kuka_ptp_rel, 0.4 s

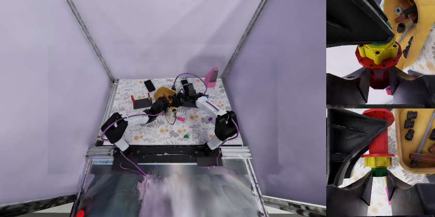R joints 25 93 71 -24 -33 -9, 332 -47 166, 28 74 -61, 80 -53 -28, 27. L joints -46 93 49 19 -10 85, 372 15 161, 75 -52 -41, -34 23 -91, 34. Camera -174 11 958, 51 2 -86, 1 -100 -2

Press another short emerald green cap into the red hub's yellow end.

R: PTP_REL {A1 0.81, A2 1.67, A3 1.98, A4 0.05, A5 0.57, A6 0.70}
R: GRIP(0.0)
L: PTP_REL {A1 0.35, A2 -0.33, A3 0.06, A4 -0.37, A5 0.21, A6 0.15}
L: GRIP(0.0)
